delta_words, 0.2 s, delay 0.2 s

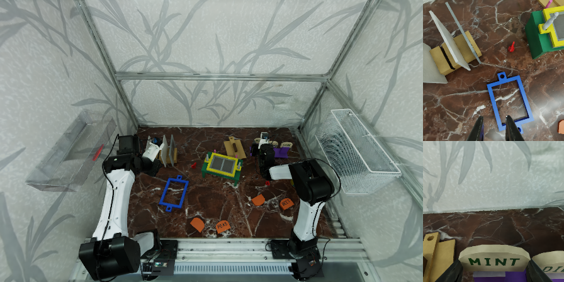R 286 770 628, 10 25 96, 100 -1 -10, 63. L -232 654 405, 25 82 51, 90 0 -44, 22. Camera 886, 1 77 64, 100 -1 0

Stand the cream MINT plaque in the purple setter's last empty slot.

R left 4 down 15 away 7 ccw 1 close 40 L right 0 tipaway 0 open 1
